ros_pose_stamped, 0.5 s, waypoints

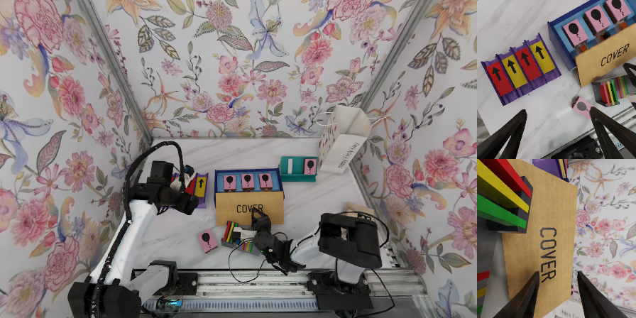R 229 -8 85, 92 29 -28, 28 3 96, 56. L 249 252 190, 43 -22 -88, -45 -89 0, 94. Camera -135 57 881, 64 0 -77, -1 -100 0
right_pose: {position: {x: 0.2292, y: -0.0084, z: 0.0845}, orientation: {x: 0.488, y: 0.632, z: 0.495, w: 0.342}}
right_gripper: {position: 0.0556}
left_pose: {position: {x: 0.2492, y: 0.2519, z: 0.1904}, orientation: {x: 0.942, y: -0.226, z: 0.241, w: 0.059}}
left_gripper: {position: 0.0940}

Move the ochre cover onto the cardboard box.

right_pose: {position: {x: 0.2287, y: -0.0083, z: 0.1067}, orientation: {x: 0.487, y: 0.634, z: 0.495, w: 0.341}}
right_gripper: {position: 0.0499}
left_pose: {position: {x: 0.2629, y: 0.2289, z: 0.1911}, orientation: {x: 0.933, y: -0.277, z: 0.206, w: 0.097}}
left_gripper: {position: 0.0526}
